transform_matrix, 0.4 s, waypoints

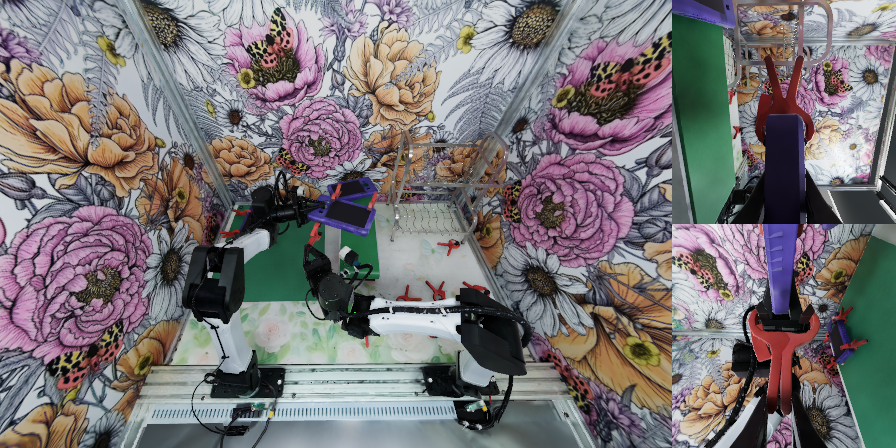R 282 128 274, 92 40 0, 1 -3 -100, 19. L 452 100 275, 22 -98 1, -1 1 100, 22. Camera -65 58 796, 65 -1 -76, -1 -100 0
right matrix: 0.396 0.009 0.918 0.282 -0.918 -0.028 0.396 0.128 0.029 -1.000 -0.003 0.274; gripper: 0.019
left matrix: 0.976 -0.006 0.219 0.452 0.219 0.006 -0.976 0.100 0.004 1.000 0.007 0.275; gripper: 0.022

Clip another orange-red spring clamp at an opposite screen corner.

right matrix: 0.388 0.045 0.921 0.302 -0.913 -0.114 0.391 0.121 0.123 -0.992 -0.003 0.274; gripper: 0.000
left matrix: 0.976 -0.007 0.218 0.452 0.219 0.006 -0.976 0.100 0.005 1.000 0.007 0.275; gripper: 0.000
